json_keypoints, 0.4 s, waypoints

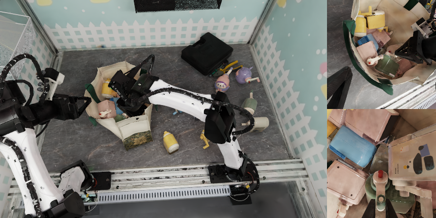R 242 123 144, 16 35 -92, -56 -74 -38, 12. L 204 259 312, 65 -54 -53, -38 -84 39, 94. Camera -158 1 873, 49 -3 -87, -6 -100 0
{"right": {"points": [222.2, 80.6, 254.8, 250.6, 134.4, 150.1, 232.9, 110.8, 138.1]}, "left": {"points": [126.5, 324.4, 376.2, 182.4, 211.3, 334.5, 225.8, 306.9, 289.6]}}

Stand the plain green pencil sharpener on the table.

{"right": {"points": [237.7, 83.5, 244.5, 257.3, 142.0, 139.0, 231.2, 106.5, 124.6]}, "left": {"points": [126.4, 324.4, 376.1, 182.3, 211.0, 334.6, 225.9, 307.2, 289.5]}}
